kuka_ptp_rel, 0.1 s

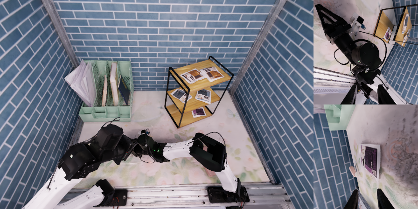R joints 65 124 71 25 -3 88, 242 220 68, 34 82 -47, -17 -44 -88, 29. L joints -44 45 68 -68 0 -90, 145 158 289, 50 -50 -71, 50 -51 70, 29. Camera -141 80 898, 64 -4 -77, -3 -100 2

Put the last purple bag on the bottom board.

R: PTP_REL {A1 0.08, A2 1.60, A3 0.32, A4 1.11, A5 0.01, A6 0.02}
R: GRIP(30.1)
L: GRIP(30.0)
